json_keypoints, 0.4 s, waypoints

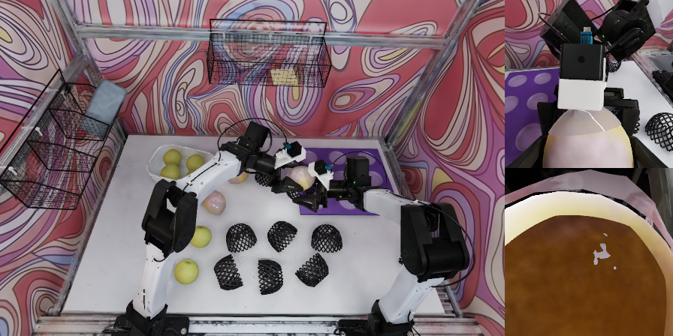R 381 -108 154, 21 94 -28, 97 -23 -2, 89. L 378 -100 215, -13 -92 -36, -99 14 0, 75. Camera -121 54 886, 62 -2 -78, 1 -100 3
{"right": {"points": [355.8, -220.7, 187.8, 328.1, -96.2, 155.2, 433.9, -120.7, 152.5]}, "left": {"points": [393.8, 11.2, 258.9, 330.5, -92.6, 215.4, 424.8, -106.4, 215.4]}}

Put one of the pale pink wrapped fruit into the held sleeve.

{"right": {"points": [357.8, -222.0, 188.0, 334.0, -99.0, 155.0, 429.7, -120.1, 152.7]}, "left": {"points": [396.5, 8.2, 245.4, 326.6, -94.3, 200.2, 436.0, -108.6, 198.0]}}
